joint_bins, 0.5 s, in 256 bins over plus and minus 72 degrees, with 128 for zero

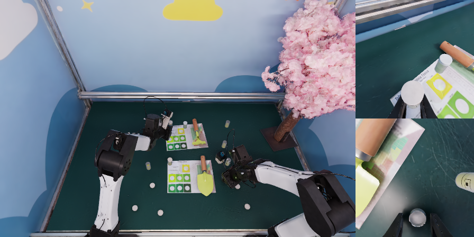R joints 24 87 39 -21 -4 -12, 265 -172 15, 28 21 -94, 59 -81 0, 37. L joints -17 127 73 24 13 8, 536 96 46, 73 -47 -50, -54 -84 1, 19. Camera -129 64 895, 65 -1 -76, 0 -100 1

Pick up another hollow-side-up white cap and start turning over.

128 128 128 128 128 128 102 127 138 131 134 127 128 14
